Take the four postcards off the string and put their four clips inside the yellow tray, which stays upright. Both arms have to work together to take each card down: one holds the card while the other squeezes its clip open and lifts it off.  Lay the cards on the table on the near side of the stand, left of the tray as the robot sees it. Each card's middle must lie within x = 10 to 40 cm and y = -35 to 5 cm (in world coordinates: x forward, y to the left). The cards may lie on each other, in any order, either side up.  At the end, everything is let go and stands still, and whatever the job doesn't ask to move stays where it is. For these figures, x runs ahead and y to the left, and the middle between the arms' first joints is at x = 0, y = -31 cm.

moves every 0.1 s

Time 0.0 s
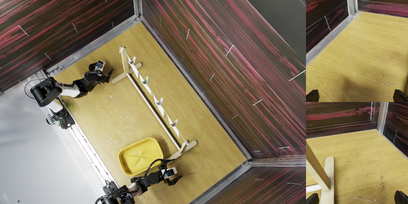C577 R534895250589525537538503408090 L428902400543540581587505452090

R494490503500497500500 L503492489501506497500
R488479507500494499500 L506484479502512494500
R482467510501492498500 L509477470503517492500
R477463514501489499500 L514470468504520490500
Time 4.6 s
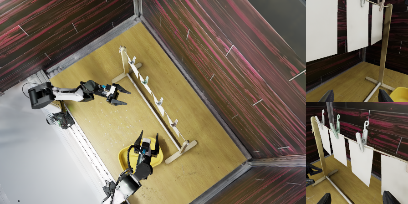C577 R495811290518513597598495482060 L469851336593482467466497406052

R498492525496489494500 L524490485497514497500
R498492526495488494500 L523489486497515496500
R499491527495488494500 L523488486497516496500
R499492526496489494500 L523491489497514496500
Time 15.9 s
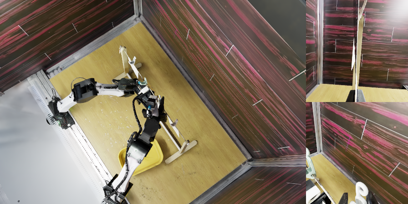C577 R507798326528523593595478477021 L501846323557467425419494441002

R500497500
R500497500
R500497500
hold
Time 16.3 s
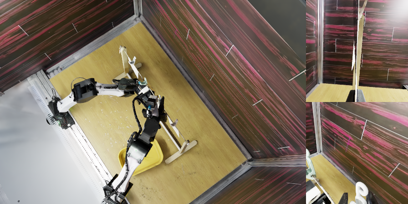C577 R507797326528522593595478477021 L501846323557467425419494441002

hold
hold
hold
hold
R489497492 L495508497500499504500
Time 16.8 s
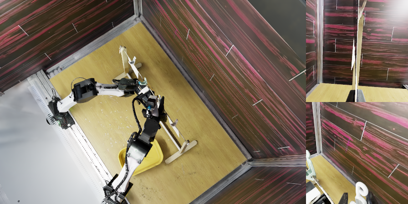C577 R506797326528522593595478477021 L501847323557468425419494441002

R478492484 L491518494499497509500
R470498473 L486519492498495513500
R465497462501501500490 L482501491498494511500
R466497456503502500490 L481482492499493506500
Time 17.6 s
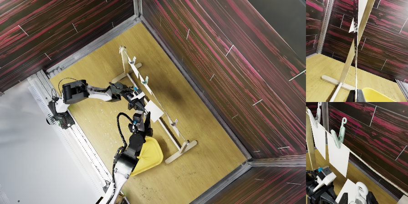C577 R491808310528528592595480477021 L491863320571484431431465437002

R494519481498504502490 L484492501495495504500
R495520479498504503490 L480492502494495504500
R493531474495505504490 L474496501493494507499
R494522478496504503490 L481489501495496503499
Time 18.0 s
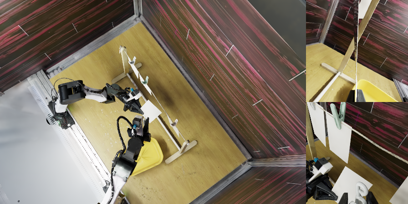C577 R490817305530534589595482475021 L485869320575489435438455436002

R496521479496504504490 L481489502494495503499
R497528478494504505490 L480492503493495504499
R497540475490505507490 L474499503492495507499
R498530479492504505490 L481491503494496503499
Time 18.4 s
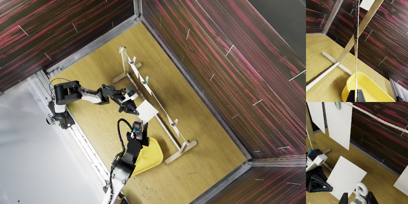C577 R489825301530540586595485474021 L479874320578494438446444437002

R499531478491505506490 L482490503494496502500
R500536476490505507490 L480493504493495503500
R499545472487506508490 L474499505492495506500
R500535476490505507490 L481492505494496502500
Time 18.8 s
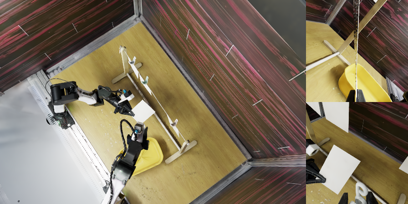C577 R488835297530550581595488472021 L472879319581499441455434440002

R500535476489506507490 L483490507494495502499
R501538475489506507490 L481493507493494503499
R500546471487506509490 L475499507492494505499
R500536475489505507490 L483495507494495502499
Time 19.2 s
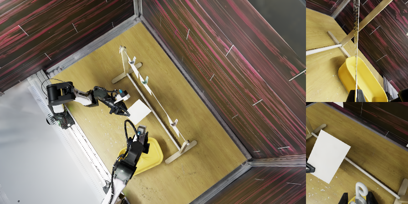C577 R489846292530559574594491468021 L466883320583503444464426443002

R499535476489505507490 L484495508494495502500
R499537475489505507490 L483495508494495503500
R499546472487506509490 L477499508492495505500
R499536475489505507490 L484494507494496502500
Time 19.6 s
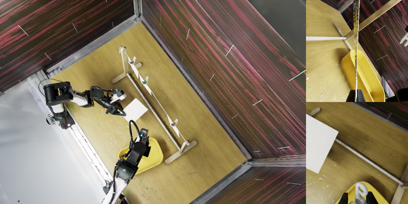C577 R489857288529568567594494465021 L460888322584508447474420447002

R498535476490505507490 L485497507494496503499
R499537475489505507490 L483500507493495504499
R500546472487506509490 L479504508492495506499
R499535476490505507490 L485498507494496503499
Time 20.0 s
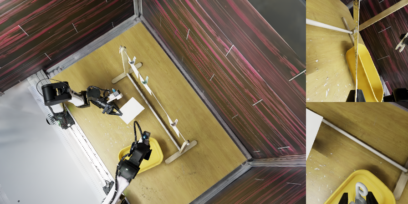C577 R490867283527576559592497462021 L454893323586513450485414451002

R498536477489505507490 L487498507494496504500
R498541477489504508490 L485500507494496504499
R499549474487505509490 L480505508492496507500
R499540478489504508490 L485502506494497504500
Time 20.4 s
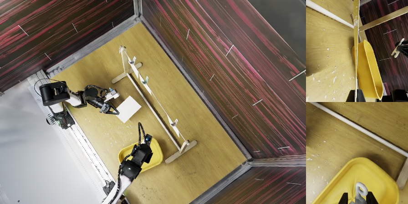C577 R491878279525582551591499458021 L449897325586518453496410457002

R498539482491503506490 L487501506494497505499
R499540483493503505490 L487502506493498505499
R499548481492504505490 L483506508492497507500
R500536484493503504490 L487503505494498505499
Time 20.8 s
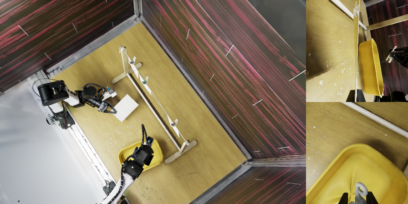C577 R490890275521587544590500456021 L445902328586524455506407463002

R501532488496502503490 L488503503494499505499
R502529490498502502490 L490501503494499504499
R500534488497501502490 L489502505493498505499
R499532489497501502490 L489502504494499505500
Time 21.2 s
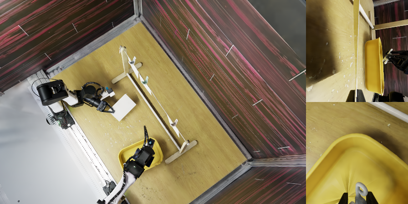C577 R491899273521589541589500454021 L441906329585529456516406469002

R499523492 L492499502495500503499
R499518493 L494498501495500502499
R499516493 L494499501495500502499
R498516491 L494499501495499502499
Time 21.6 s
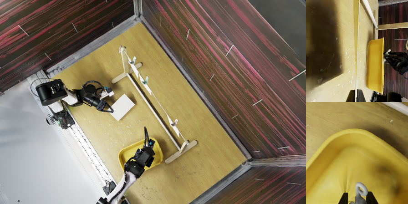C577 R492903273522588542589500454021 L440908330584531456521406473002

R498517491497500502490 L495500502496499503500
R497516491497499502490 L495500501496499503499
R496516491497499502490 L496499502496499503500
R496517490498499502490 L496498502496499502499
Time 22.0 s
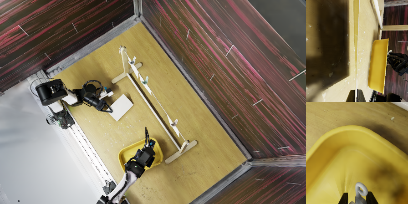C577 R492906272522588541588500453021 L438911331583535456528407477002

R495514490498499502490 L498495502497500500499
R496511491498499502531 L500492501498500498539
R495508492498499502531 L501490500499500497539
R495507492497499502521 L501490500499500496525
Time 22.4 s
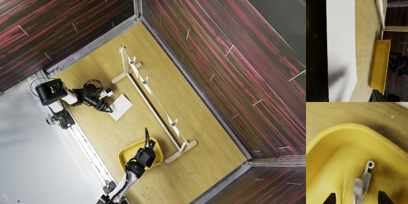C577 R492907272523588542588500453050 L437912331582537456530407479039

R494508491497499502500 L502490501500500496500
R494508490497499503500 L502490500500501496500
R494507491497499502500 L502490501500501496500
R496504494498499502500 L502491501501501496500
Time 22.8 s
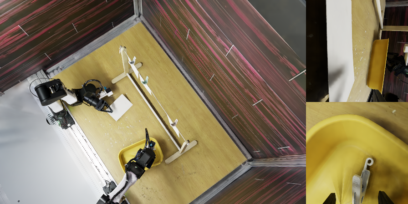C577 R492909271522589540588500453050 L437910331582535455529406480040

R496502496 L501494501
R497501497 L501497500
R498500498
hold
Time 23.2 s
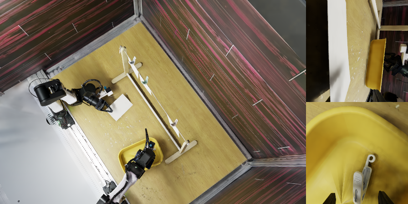C577 R491909270520590539589501454050 L437909331583533455527406479040

hold
hold
R501498501
R501498501
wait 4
R500489501 L487499507
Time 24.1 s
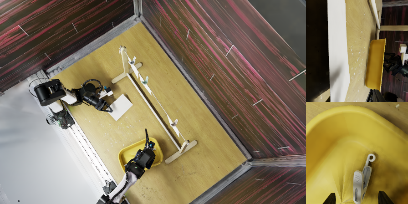C577 R491909270520590539589501454050 L437909331583533455526406479040

R501479501501499499500 L475498513
R502465501502498498500 L467485516503500497500
R503454503503498497500 L464476510506504495500
R503449502503497497500 L474470498509507492500
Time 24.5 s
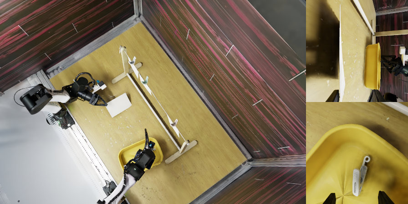C577 R492898270522588543589500454050 L430901340588529463519406471040

R501450500503496498500 L485472489509508491500
R500451498503494498500 L503473482509508490500
R499452497503493498500 L515471482510506487500
R499451498504492497500 L527468481512505484500
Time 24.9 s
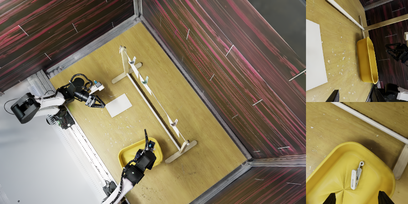C577 R493882270524584549591498458050 L430892334588522457503409460040

R500451499506491496500 L534464485514501482500
R501451500507490495500 L541462487514499480500
R501450501509488493500 L547458489515497477500
R502452503509488493500 L550455493514496476505
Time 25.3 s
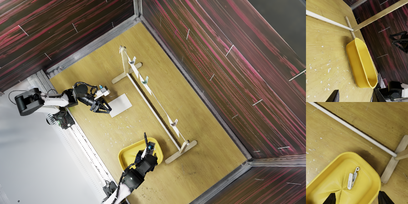C577 R495866270525578557593496465050 L440886326587515453487415449041

R501455504509487493500 L548454495514495476505
R501463505508489494500 L541458497512494478500
R501464505508489494505 L540462496512495479500
R502464506508489494505 L540467494512496480500
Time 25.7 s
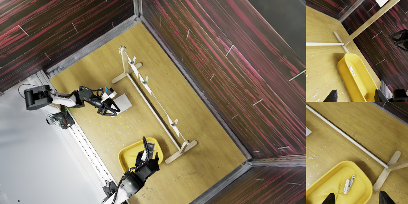C577 R497854270525571566596491472053 L452877322589504454472425440044

R503464507508489494500 L539470495512497482500
R505464509508489494500 L539469494512497481500
R506466510508489495500 L540469493512497481500
R506469509507490496500 L538473492511498482500
